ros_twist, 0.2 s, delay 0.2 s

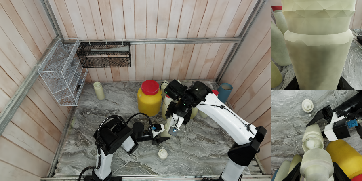R 245 -52 256, 10 15 -98, 36 91 18, 55. L 245 -38 103, 19 -98 -10, -98 -18 -11, 57. Camera -139 101 911, 66 4 -75, 3 -100 -3

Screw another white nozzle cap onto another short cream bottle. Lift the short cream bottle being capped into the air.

right_twist: {linear: {x: -0.004, y: -0.002, z: -0.005}, angular: {x: -0.02, y: 0.00, z: -0.01}}
right_gripper: {position: 0.015}
left_twist: {linear: {x: -0.003, y: -0.002, z: 0.002}, angular: {x: 0.00, y: 0.00, z: 0.00}}
left_gripper: {position: 0.016}
